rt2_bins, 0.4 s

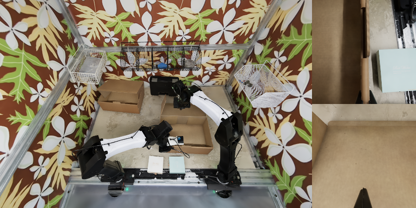R 406 -79 163, 35 5 -94, -1 -100 -6, 0. L 144 -17 110, -2 -57 -82, -100 4 1, 9. Camera -103 47 878, 59 4 -80, 2 -100 -4

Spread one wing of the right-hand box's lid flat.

0 144 168 126 157 132 128 255 128 128 128 128 128 128 243
